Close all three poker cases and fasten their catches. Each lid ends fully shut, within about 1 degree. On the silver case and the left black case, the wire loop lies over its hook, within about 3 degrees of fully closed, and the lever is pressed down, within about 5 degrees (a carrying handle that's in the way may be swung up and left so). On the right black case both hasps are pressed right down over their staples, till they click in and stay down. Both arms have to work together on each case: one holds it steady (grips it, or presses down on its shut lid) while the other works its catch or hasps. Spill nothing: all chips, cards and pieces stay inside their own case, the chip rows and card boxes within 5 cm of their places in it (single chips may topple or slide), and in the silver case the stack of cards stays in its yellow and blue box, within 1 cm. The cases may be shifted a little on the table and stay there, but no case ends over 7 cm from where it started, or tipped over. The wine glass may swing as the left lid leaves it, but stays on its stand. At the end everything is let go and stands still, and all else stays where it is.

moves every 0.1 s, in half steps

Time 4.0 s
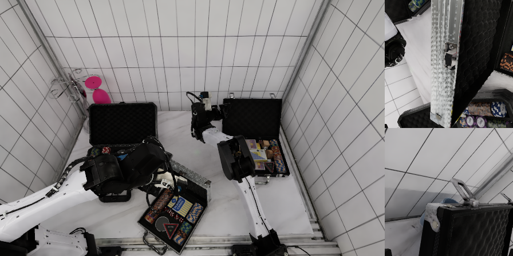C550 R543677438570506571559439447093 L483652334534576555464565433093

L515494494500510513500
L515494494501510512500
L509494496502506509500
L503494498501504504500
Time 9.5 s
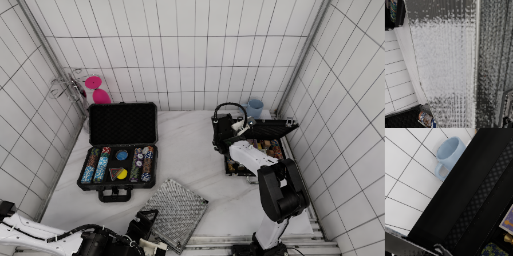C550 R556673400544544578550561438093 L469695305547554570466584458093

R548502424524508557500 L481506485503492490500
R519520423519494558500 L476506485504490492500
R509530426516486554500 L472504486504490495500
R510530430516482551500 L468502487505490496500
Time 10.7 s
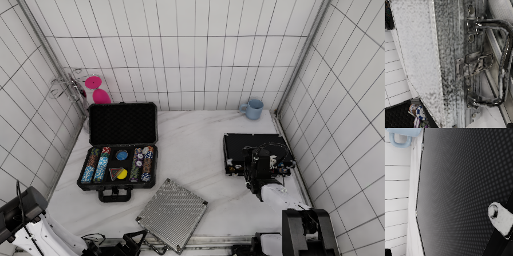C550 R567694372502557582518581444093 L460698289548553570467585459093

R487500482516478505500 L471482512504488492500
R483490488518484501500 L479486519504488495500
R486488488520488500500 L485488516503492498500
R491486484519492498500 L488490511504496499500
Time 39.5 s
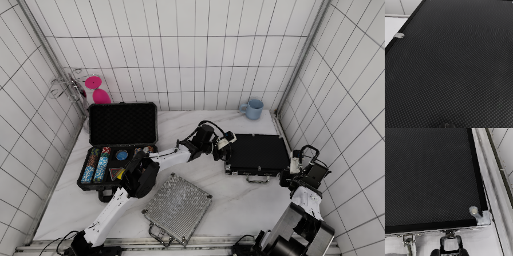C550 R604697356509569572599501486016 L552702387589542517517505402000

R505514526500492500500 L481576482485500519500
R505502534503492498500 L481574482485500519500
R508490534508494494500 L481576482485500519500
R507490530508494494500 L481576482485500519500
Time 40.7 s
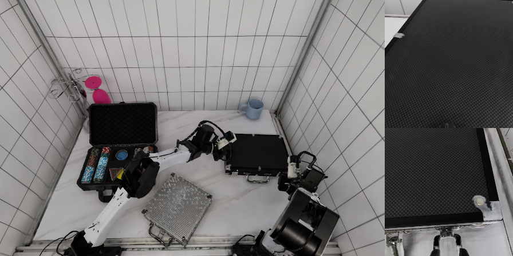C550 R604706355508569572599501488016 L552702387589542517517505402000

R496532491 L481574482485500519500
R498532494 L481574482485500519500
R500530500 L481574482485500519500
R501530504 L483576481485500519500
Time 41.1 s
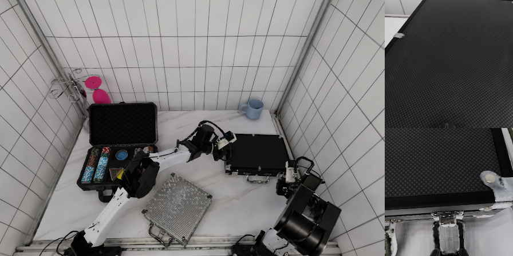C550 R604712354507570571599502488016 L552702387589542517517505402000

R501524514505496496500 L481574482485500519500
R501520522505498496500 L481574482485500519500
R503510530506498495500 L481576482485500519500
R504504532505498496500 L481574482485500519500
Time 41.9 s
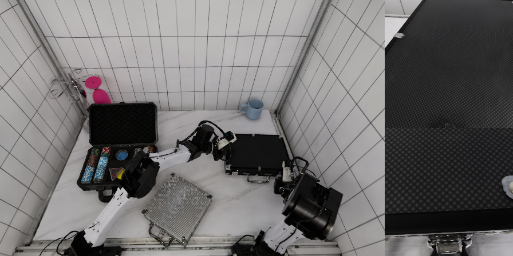C550 R604718358507569572600501490016 L552702387589542517517505402000

R506490521 L481576482485500519500
R505490516 L481574482485500519500
R504490515 L481574482485500519500
R504490515 L481576482485500519500
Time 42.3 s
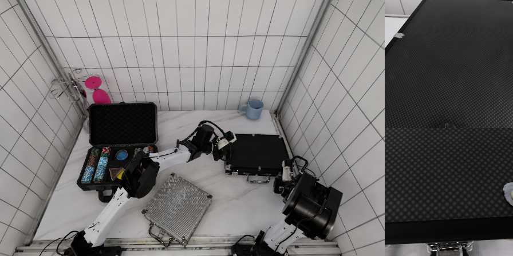C550 R604718358507569572599501490016 L552702387589542517517505402000

R504488505 L481574482485500519500
R504488492 L481574482485500519500
R505478476 L481574482485500519500
R501468462 L481576482485500519500
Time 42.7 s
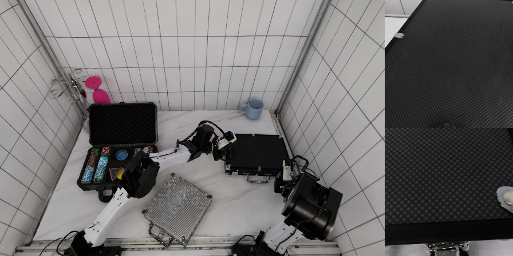C550 R604717358507569572599501489016 L552702387589542517517505402000

R495460451 L481574482485500519500
R488464444 L481574482485500519500
R480480450496494505500 L481576482485500519500
R475494454493494508500 L481576482485500519500
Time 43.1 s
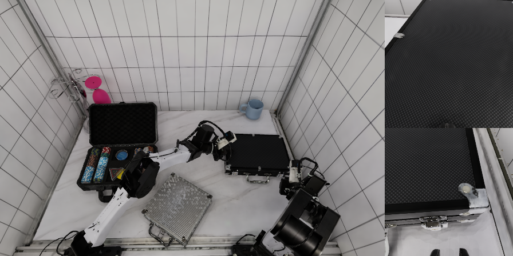C550 R607708353511566575599498487016 L552702387589542517517505402000

R473510465492494509500 L481574482485500519500
R475514474493494508500 L481574482485500519500
R480514480495494506500 L483574481485500519500
R484512485496494505500 L481574482485500519500
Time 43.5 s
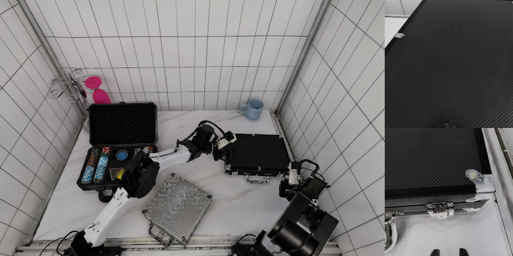C550 R605708351509567573599500488016 L552702387589542517517505402000

R488508487498496504500 L481576482485500519500
R488506487 L481574482485500519500
R489506488 L481576482485500519500
R492502493 L481574482485500519500
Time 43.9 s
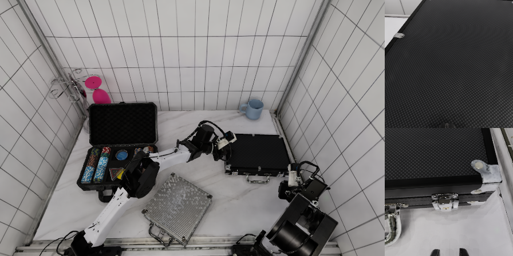C550 R604709349507568573599501489016 L552702387589542517517505402000

R496500498 L481574482485500519500
L481574482485500519500
L481574482485500519500
L481576482485500519500
L481574482485500519500
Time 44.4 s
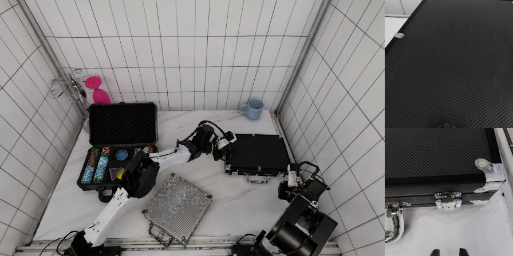C550 R603709349507568573599501490016 L552702387589542517517505402000

R497486500497500500483 L483550488485500516532
R494472499496502501483 L486524491484498515532
R493460500496502501495 L488500494485498514522
R498452501494504499500 L492474493487500510500
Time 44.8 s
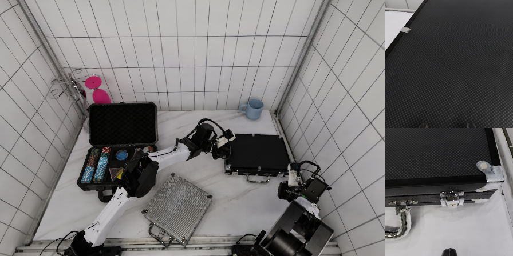C550 R602706348506569573599502490000 L551702389587545519519504402031

R497452502491504502500 L494446495490502507500
R494456499490506503500 L496418498
R492458499488506504500 L492396493
R490458497488506504500 L490372490505502494500
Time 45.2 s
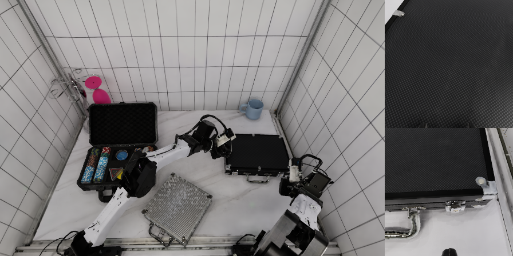C550 R601698348507570571599501490000 L548702387583555514519496402031

R492456496488508504500 L480356480510500487500
R498470497491508504500 L484358482512500486500
R496470495492508503500 L478342481517498482500
R499482498492506503500 L494342499522498476500
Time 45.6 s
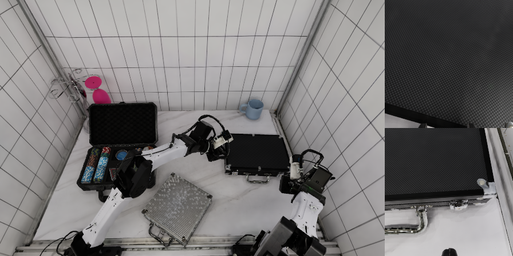C550 R600694347507573568599502489000 L543702382579561511520491402031

R501482502496506501500 L505342506525498473500
R505484506 L520334520529500468500
R506486505 L523336523530500467500
R506486508 L524338522530502467500
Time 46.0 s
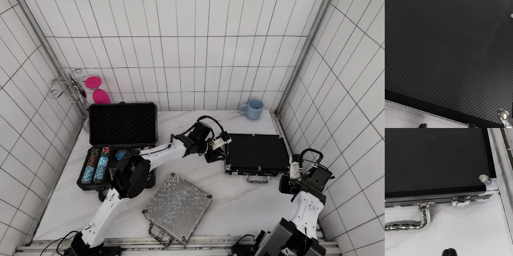C550 R599694347506574567599503488000 L541702380577563511522490403031

R507484510 L524338522530502467500
R507484510 L523342520529502468500
R498478504499502498500 L496356501525498473500
R486474501 L470384480520494480500
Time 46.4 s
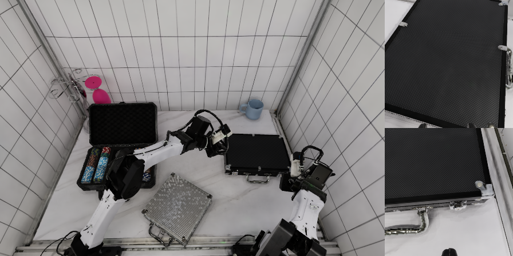C550 R600691348508574567599502487000 L541687381583554516522496402031

R482476499496502501500 L459428473512494489500
R469480496490504503500 L451464472508490494500
R458484494482508506500 L444488472505488496500
R454488492479508506500 L439504469503488500500
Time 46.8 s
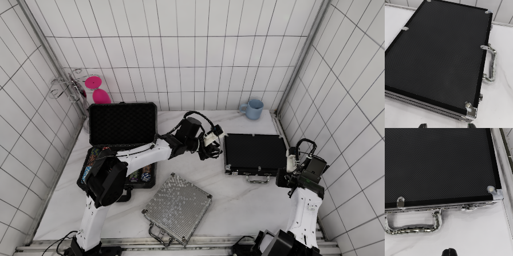C550 R595686349507576565599501487000 L534681374583552519524497403031

R449488489478512507500 L437488470503486498500
R445492484475516507500 L437474473506486495500
R445494484475516507500 L439474473506486495500
R447492483475518504500 L438476472508488497500
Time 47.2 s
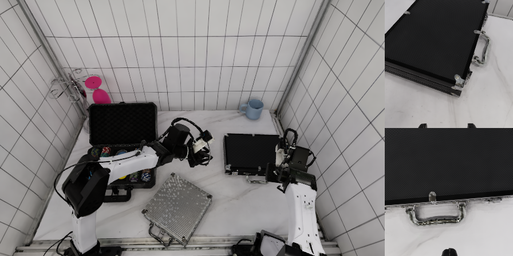C550 R584683350506582558599502487000 L523680366582553523529496404031

R447490483474520505500 L436482468506486498500
R451494485475518504500 L437490470504488499500
R451496485472520503500 L436490468504486499500
R449498483471522505500 L433488468504486499500
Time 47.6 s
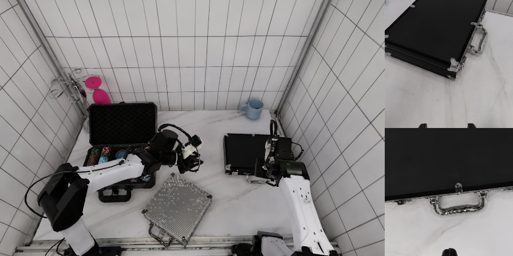C550 R572679349506587548599503483000 L511677358580553528534498406031

R452496484472520503500 L436494468503486500500
R452496484474520502500 L435492467503486500500
R451500479473520501500 L433494465503486500500
R451502479473518501500 L435502467501488502500
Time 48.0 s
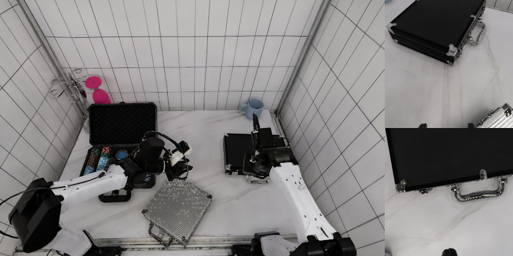C550 R561676349506592538598503478000 L500675351579552533539499408031

R451508475474518499500 L433502465500486503500
R451512469477516500500 L431506462498486504500
R456512468479514499500 L433512461496488505500
R453516465482514499500 L432516456495486506500
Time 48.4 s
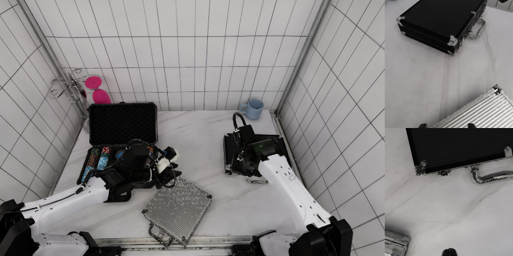C550 R551676346505595530597502475000 L490672344578550538544500410031

R449518466482516496500 L432518454495486506500
R453520468483514498500 L439524456493486508500
R452520466483514498500 L441526449493484508500
R452520466483514498500 L443532445492482509500
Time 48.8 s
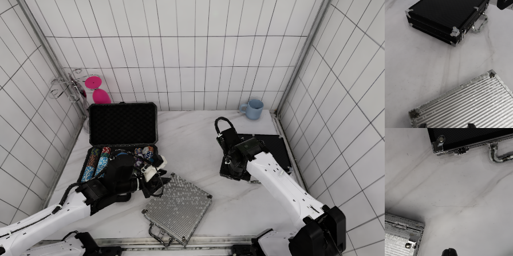C550 R541678341505597523596502472000 L480671336575550543550500413031

R454518469485512496500 L448536449492482509500
R451520469485512496500 L457540440491478512500
R449522466483514498500 L462546436490474513500
R452520466485512496500 L464550439490472513500
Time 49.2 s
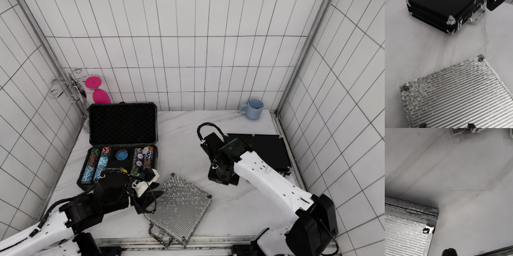C550 R531679337505598518595501470000 L476673324573551546554499416031

R447520467483512498500 L459554446490466513500
R445520464483512498500 L458558449492460513500
R450520468483510498500 L462556456492462513500
R447522463480510497500 L460564460495458514500
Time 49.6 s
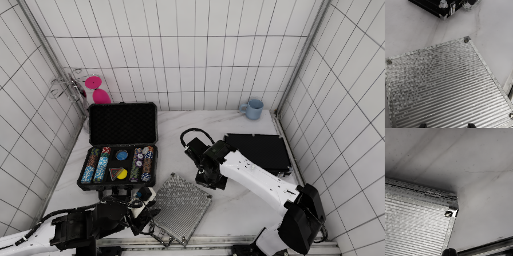C550 R521681333504599512594500467000 L473677311568554550560497420031

R443524461480512497500 L459564466497454512500
R451522465482510496500 L463556475500460510500
R452526464482510496500 L467562480503460510500
R452526464479510496500 L469568483504458509500
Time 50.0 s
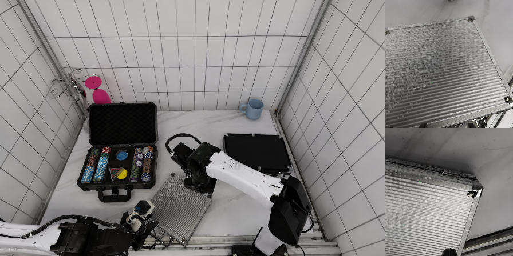C550 R510683329503600506593500464000 L472685302560558555569496428031

R461524469482508496500 L474558485506466508500
R468532471484506495500 L476560485506468505500
R475538474486506495500 L479558489507466502500
R480548480491504494500 L482566483508470501500
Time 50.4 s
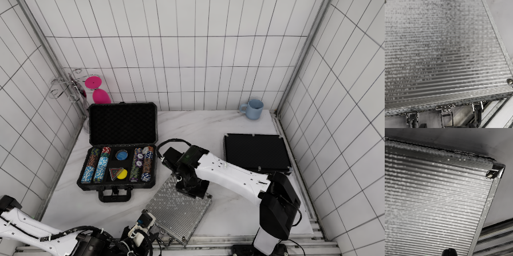C550 R505686326503600501592498462000 L471693297554561559575497434031

R486558485494504495500 L482572483508474504500
R498566491494502495500 L484562495509478498500
R507572492494502492500 L489552498508482494500
R508570494494500492500 L490548503510486493500
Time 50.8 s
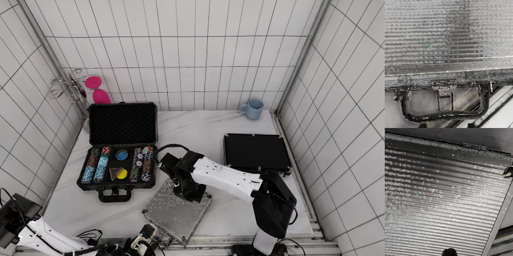C550 R502693325502600500592498461000 L470706292545563563581501442031

R508566494495500494500 L491548504509490496500
R510560493495500494500 L492530509510492497500
R511558492495500494500 L493514510510494497500
R514558489495500494500 L493500510512498499500
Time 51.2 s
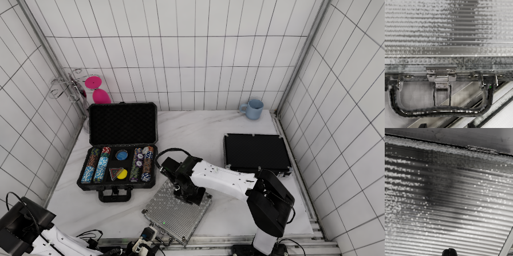C550 R502699325501600500592499460000 L470711291545563564583497445031

R518556487494500492500 L490500513514500502500
R519550485494498492500 L486500515514500505500
R518544487495498494500 L485500516515500506500
R519542485495498494500 L487502512513500508500
